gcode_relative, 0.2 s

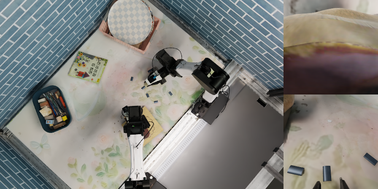R 324 -188 39, 32 82 -48, 94 -33 6, 23. L 228 34 83, -2 -1 -100, -35 -93 2, 74. Camera 239 -26 1283, 6 -7 -100, -80 -60 0

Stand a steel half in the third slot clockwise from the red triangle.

T1 G91 G1 X0.0 Y0.3 Z-0.2 A0.0 B0.0 C0.0 S23.3
T2 G91 G1 X-0.4 Y0.5 Z-6.5 A1.0 B0.9 C0.1 S34.0
